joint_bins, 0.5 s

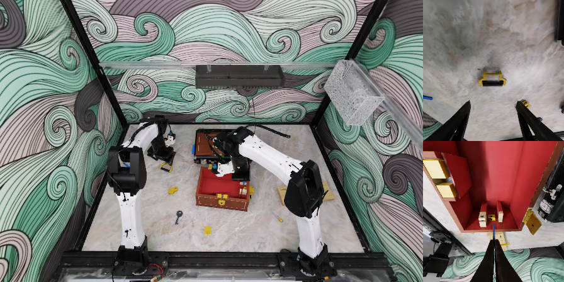R joints 42 118 109 -90 9 -40, 282 -85 145, 0 -22 -98, 99 -12 3, 3. L joints -4 126 106 -71 0 18, 420 275 75, -1 0 -100, -38 -93 0, 74. Camera -139 40 871, 65 1 -76, 0 -100 0

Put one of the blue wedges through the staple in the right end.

127 129 128 128 127 127 0 128 128 128 128 128 128 205
